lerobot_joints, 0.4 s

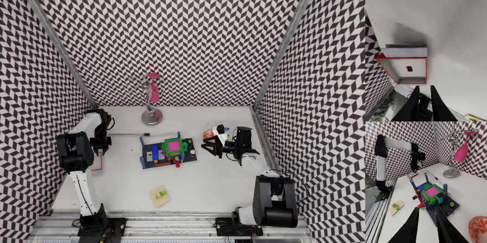R joints -4 82 43 1 -73 -23, 318 -163 189, 29 94 -19, 91 -33 -25, 33. L joints 7 125 103 -88 -17 -19, 334 393 67, -37 24 -90, 32 -88 -37, 21. Camera -107 -60 880, 63 0 -77, 0 -100 -1
{"right_j1.pos": -3.6, "right_j2.pos": 81.6, "right_j3.pos": 42.8, "right_j4.pos": 1.1, "right_j5.pos": -73.1, "right_j6.pos": -22.6, "right_grip.pos": 36, "left_j1.pos": 6.8, "left_j2.pos": 124.9, "left_j3.pos": 102.9, "left_j4.pos": -87.6, "left_j5.pos": -16.6, "left_j6.pos": -19.0, "left_grip.pos": 23}

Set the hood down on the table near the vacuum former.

{"right_j1.pos": -4.0, "right_j2.pos": 81.6, "right_j3.pos": 42.2, "right_j4.pos": -1.3, "right_j5.pos": -71.6, "right_j6.pos": -22.8, "right_grip.pos": 36, "left_j1.pos": 6.8, "left_j2.pos": 124.9, "left_j3.pos": 102.9, "left_j4.pos": -87.6, "left_j5.pos": -16.6, "left_j6.pos": -19.0, "left_grip.pos": 22}
